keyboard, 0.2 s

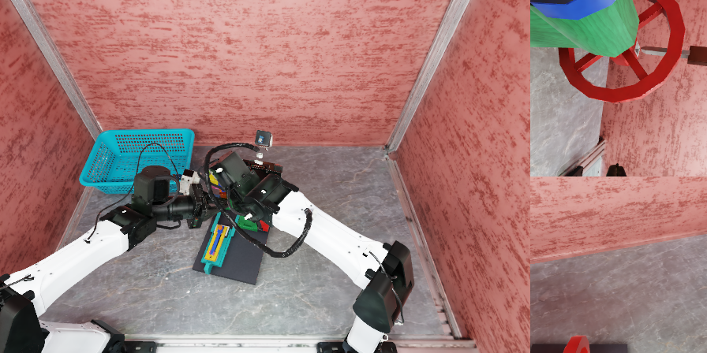R 6 569 496, 21 42 88, 97 -1 -23, 50. L -98 638 427, 87 35 33, 33 -94 13, 0. Camera 882, 1 78 63, 100 -1 0

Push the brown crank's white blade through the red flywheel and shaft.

R> f3 x43
